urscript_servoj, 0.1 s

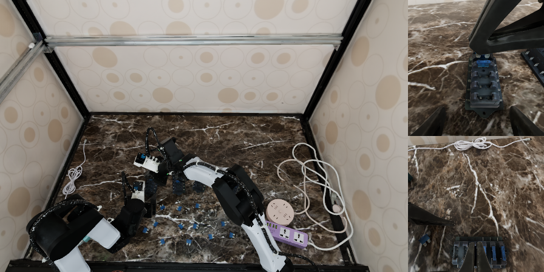R joints 43 130 95 -12 -31 -27, 368 147 85, 9 78 -62, 99 -14 -3, 4. L joints -38 103 15 55 -28 -14, 312 161 25, 87 -9 -48, -12 -99 -4, 75. Camera -100 -74 929, 62 -1 -79, -2 -100 -1
servoj([0.7453, 2.2659, 1.6641, -0.2088, -0.5377, -0.4654]) # right
rq_move(244) # right
servoj([-0.6580, 1.8021, 0.2574, 0.9635, -0.4803, -0.2483]) # left
rq_move(54) # left

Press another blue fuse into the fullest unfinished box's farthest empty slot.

servoj([0.7559, 2.2656, 1.6072, -0.1327, -0.5138, -0.4750]) # right
rq_move(255) # right
servoj([-0.6342, 1.8886, 0.2887, 1.0662, -0.4354, -0.2243]) # left
rq_move(51) # left
